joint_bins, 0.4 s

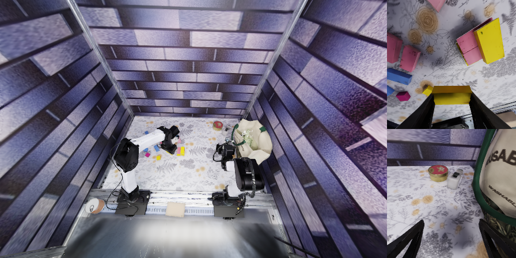R joints 3 88 19 42 11 1, 369 -327 79, 89 -17 -43, -16 -98 7, 94. L joints -34 111 86 -66 1 -4, 299 108 80, 0 1 -100, -50 -87 0, 58. Camera -126 -69 894, 63 0 -78, 2 -100 2

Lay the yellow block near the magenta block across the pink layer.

128 128 128 128 128 128 255 125 141 155 116 128 183 47
